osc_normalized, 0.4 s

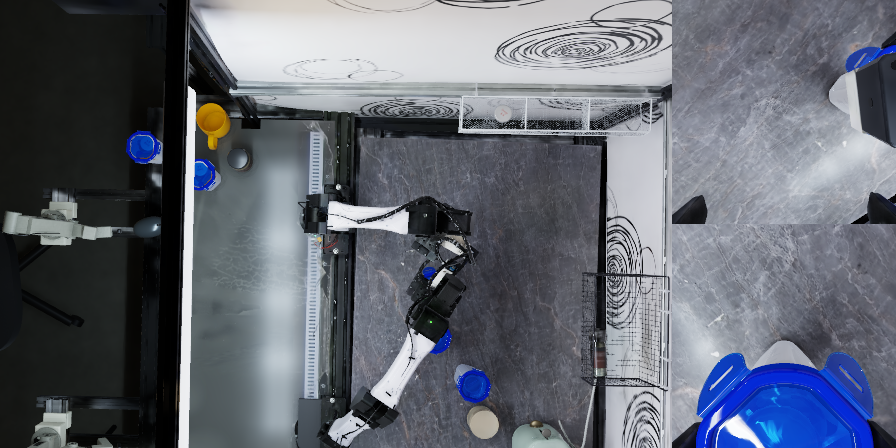R 267 126 148, 14 29 -95, 89 -46 -1, 86. L 275 261 235, 30 -21 -93, -58 -82 0, 94. Camera 23 256 2016, -1 2 -100, 100 2 -1

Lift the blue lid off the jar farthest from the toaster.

[0.003, -0.003, 0.013, -0.004, 0.002, 0.001, -0.70, 0.001, 0.000, -0.002, 0.000, 0.003, 0.000, -1.00]
